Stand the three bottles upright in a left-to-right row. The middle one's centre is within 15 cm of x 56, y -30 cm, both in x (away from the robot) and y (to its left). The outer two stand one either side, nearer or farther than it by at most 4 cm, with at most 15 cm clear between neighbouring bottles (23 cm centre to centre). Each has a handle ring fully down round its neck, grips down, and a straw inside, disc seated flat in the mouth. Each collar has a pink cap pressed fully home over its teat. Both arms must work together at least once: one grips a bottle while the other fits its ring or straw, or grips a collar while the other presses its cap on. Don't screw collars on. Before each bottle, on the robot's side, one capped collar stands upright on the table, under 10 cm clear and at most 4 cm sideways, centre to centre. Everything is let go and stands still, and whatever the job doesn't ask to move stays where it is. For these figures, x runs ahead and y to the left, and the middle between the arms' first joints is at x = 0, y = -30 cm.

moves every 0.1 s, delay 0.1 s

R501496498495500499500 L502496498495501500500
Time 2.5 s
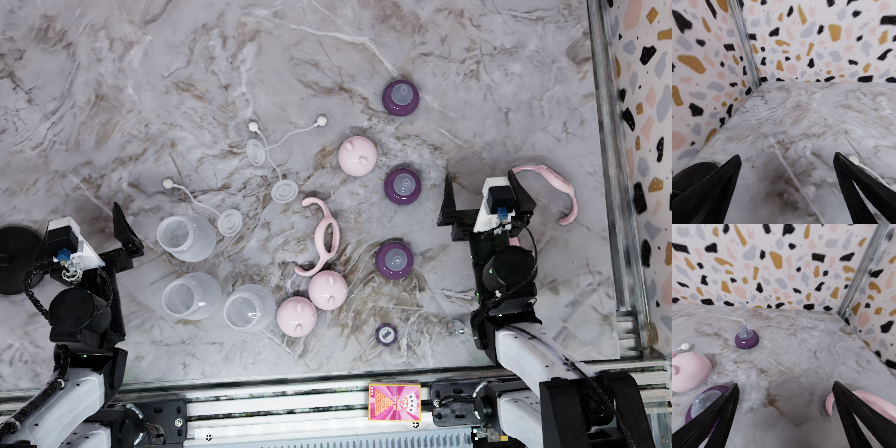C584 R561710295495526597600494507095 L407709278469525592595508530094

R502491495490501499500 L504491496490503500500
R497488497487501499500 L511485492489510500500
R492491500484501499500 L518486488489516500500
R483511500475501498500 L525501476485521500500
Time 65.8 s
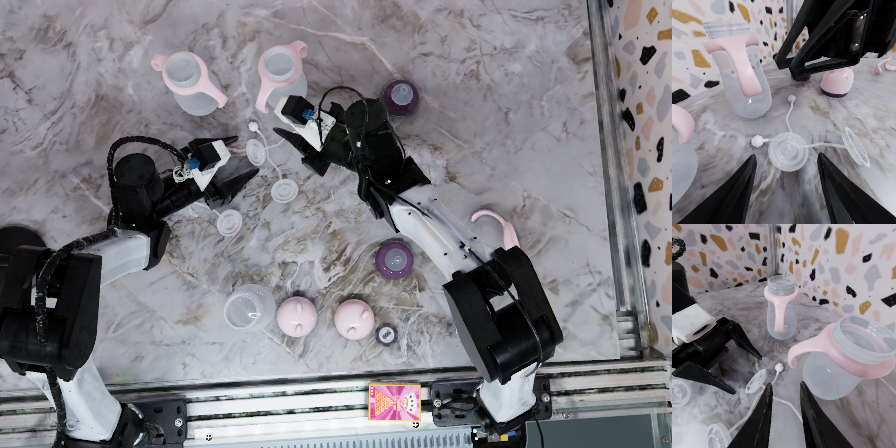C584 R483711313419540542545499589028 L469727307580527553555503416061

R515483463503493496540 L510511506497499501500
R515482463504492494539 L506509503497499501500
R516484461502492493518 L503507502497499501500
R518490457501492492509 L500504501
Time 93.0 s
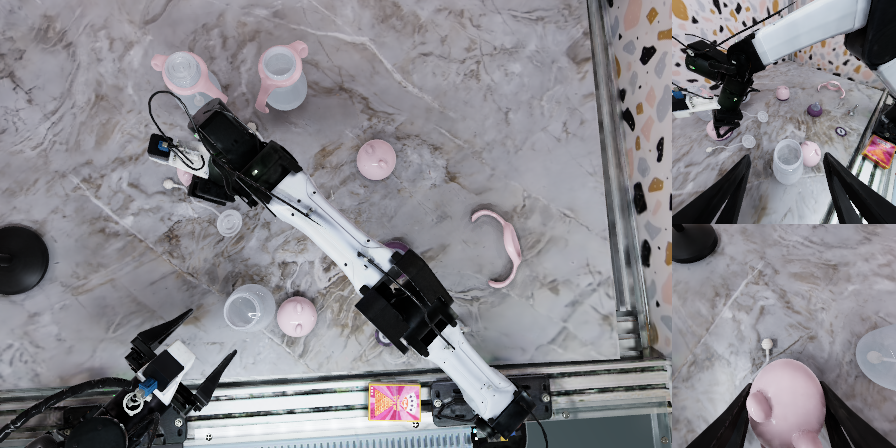C584 R446723298436576510518502598066 L465682235562537569574501433074

R500516502501502498490 L503521498497499503500
R501517501501502498490 L503521501497499503500
R501515502501502498490 L502523505497498504500
R500511502502502499490 L503522506497498504500
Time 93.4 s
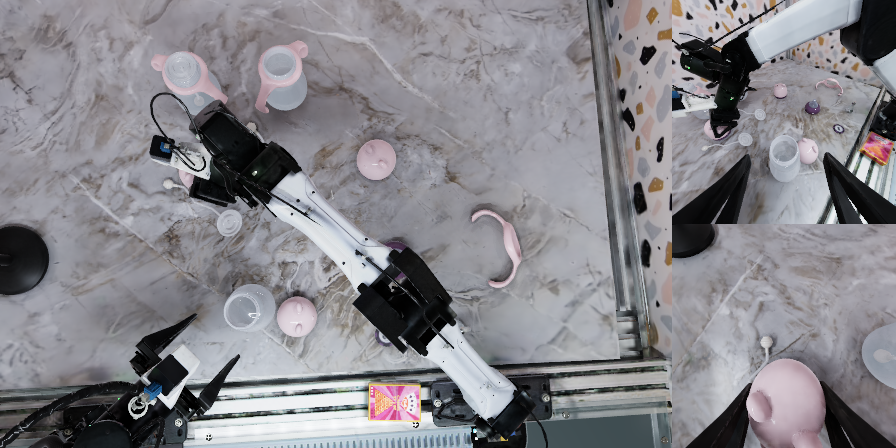C584 R446725297437577509518503598066 L465684234563538568574500432074

R500508502502502499490 L503521507497498504500
R500507503502502499490 L503521507497498503500
R500507503502502499490 L502518505498498503500
R500506503502502499490 L502515504498498502500
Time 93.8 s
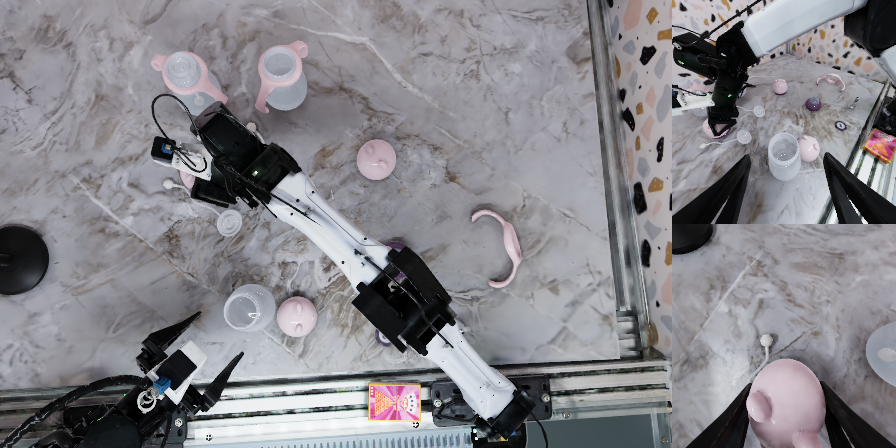C584 R446726297437577509519503598066 L466687234562540568574501432074

R500506502 L501513504
R500505501 L500512505498498502500
R499502501 L500513505498498502500
L501513504498498502500
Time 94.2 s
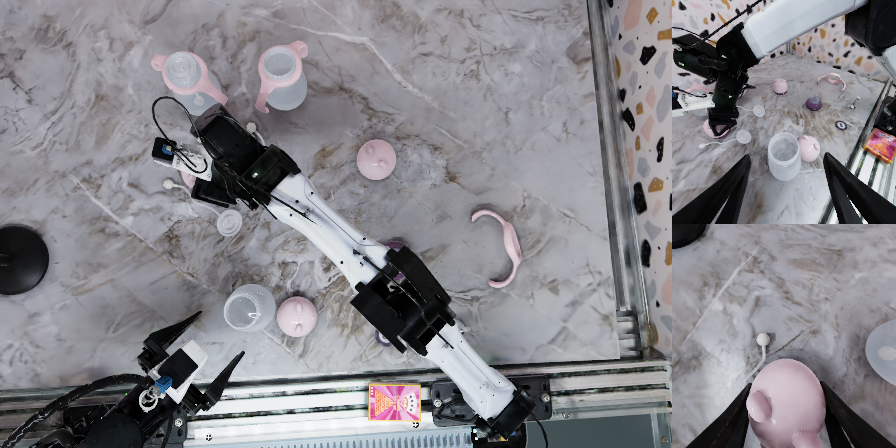C584 R446728298438577511520502598066 L466688234562541568574501432074

L500511503
L499506502
L499501502
hold
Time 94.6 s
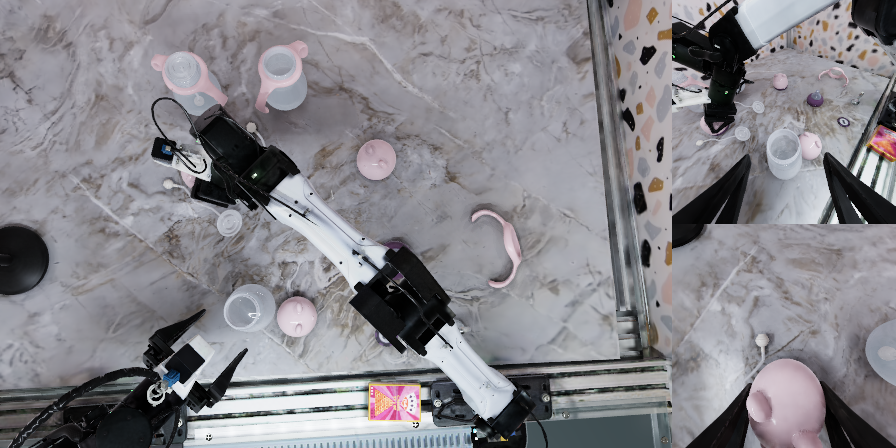C584 R446728298438578512520501598066 L467691235560543567574501433074

hold
hold
hold
hold
R500499500500500500515 L507503507502501498500
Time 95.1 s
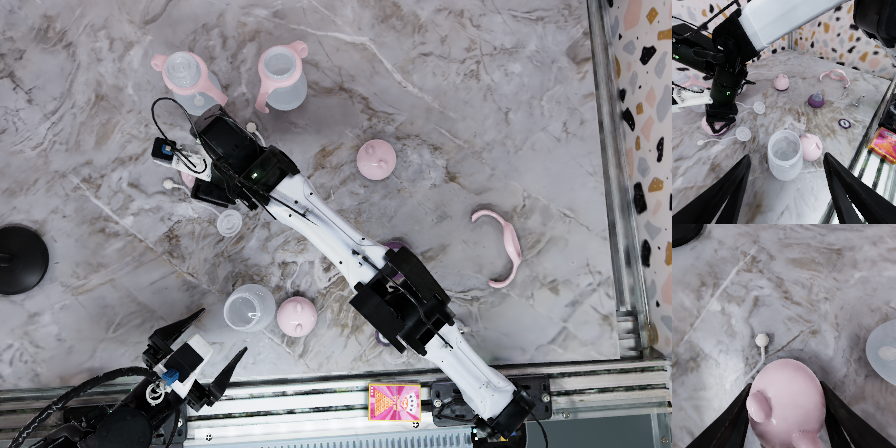C584 R446728298438578512520501598066 L467691235560542568575501433074

R500499500500500500515 L514505513504501495500
R500499500500500500512 L516512515503501496500
L517513513503502497500
R502484499501500501500 L515506510503503497500
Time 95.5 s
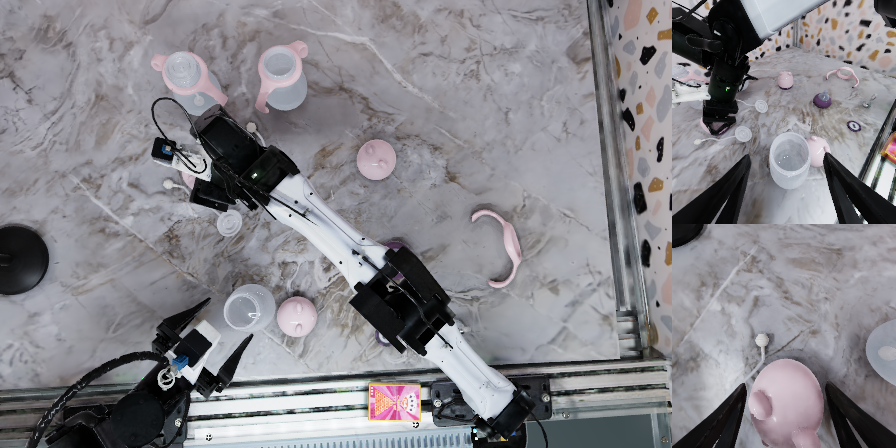C584 R446728298438578512520501598080 L468697239557543570577501436074

R504470499502500502500 L513502507504503497500
R506455498503500503500 L512500505503504497500
R507453497503500503500 L510498502503504498500
R509441498503501504500 L507503501501504500500
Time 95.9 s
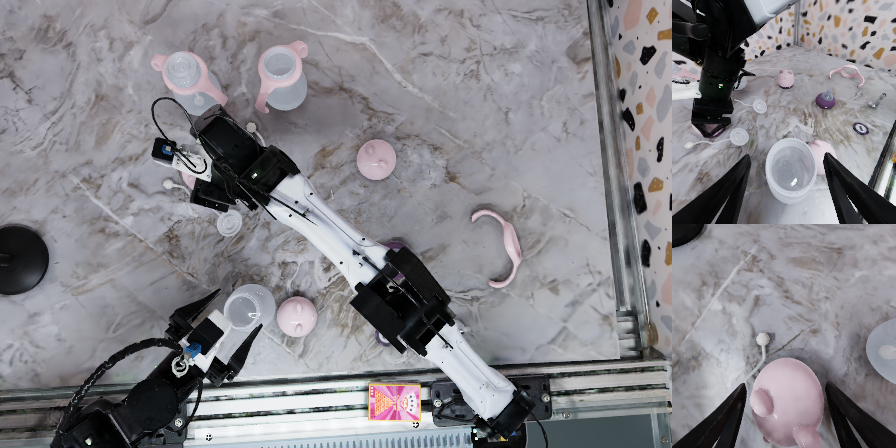C584 R446727298438578512520502598080 L471700242557542570577501437074

R512437499503502504500 L506509500500503501500
R516446500500509504500 L504509499499503502500
R518455501497515505500 L504505498500503501500
R527468501494522504500 L504499498501503500500
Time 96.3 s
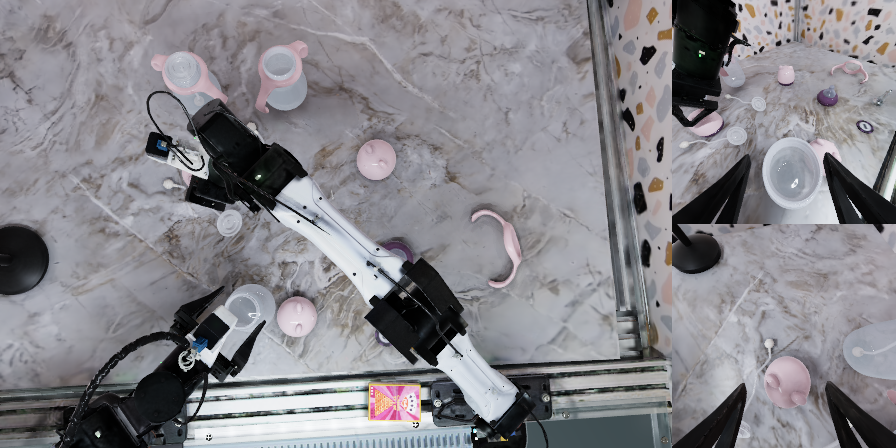C584 R448715297436576514523501597080 L471704243556544570577502436074

R533475503493526504500 L504496498501503499500
R538479504493528504500 L504497498501503500500
R540477506493529505500 L504497498501503500500
R540475506494529505460 L503498498501503500470
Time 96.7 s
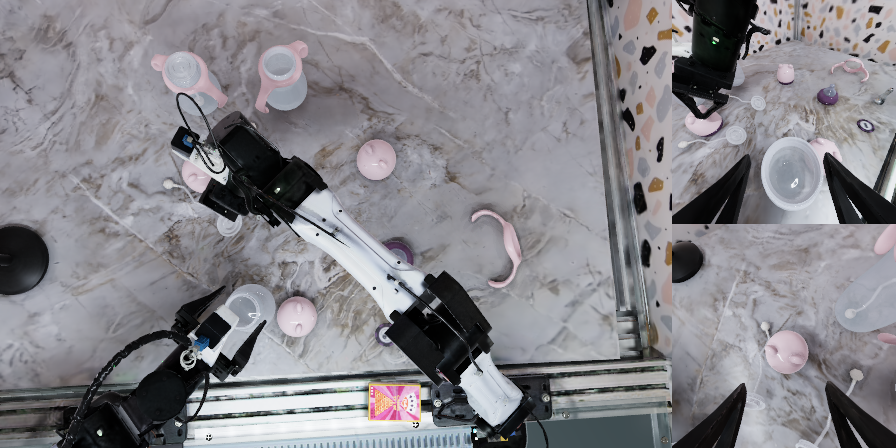C584 R457715294442579519544511589080 L471704243557544570577502436074

R540474505494529505460 L503498498500502500470
R540476504494529504470 L502498499500502500483
R541478502494529504491 L501499500500501500489
R543481502493529503495 L500485500500500500489
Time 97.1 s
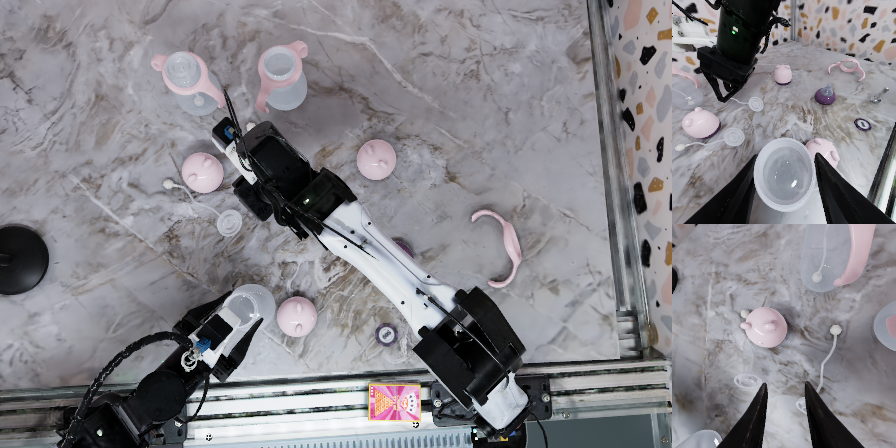C584 R469714294448582526566519572036 L472704243558544568575502434055

R545482501493529503500 L500472500500500500489
R545483501493529503500 L500472501
R547485498493529502500 L500480501
R548486497492529501500 L498497499
